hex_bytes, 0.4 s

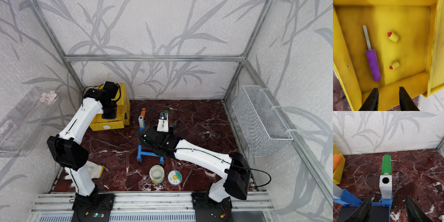R -3 642 423, 11 43 90, 99 -2 -12, 53. L -309 667 521, -16 93 33, -4 -34 94, 30. Camera 903, 1 77 64, 100 -1 0

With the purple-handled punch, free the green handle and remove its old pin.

8008008008008008006DB82E82A82682F832785AFB
